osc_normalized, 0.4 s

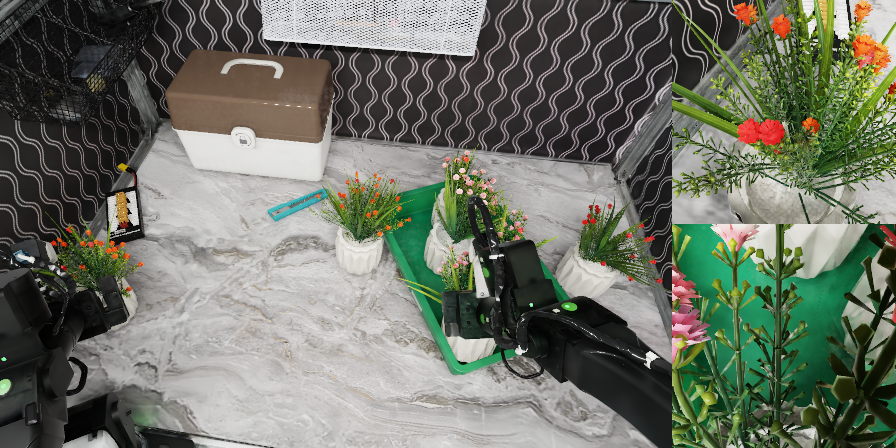R 274 -195 91, 53 12 -84, 21 -98 -1, 85. L 177 408 145, 70 41 -58, 51 -86 0, 99. Camera -75 -21 720, 61 9 -79, 14 -99 0

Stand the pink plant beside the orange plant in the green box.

[-0.005, 0.003, 0.001, 0.007, -0.006, 0.001, -1.00, 0.000, 0.000, 0.000, 0.000, 0.000, 0.000, -1.00]
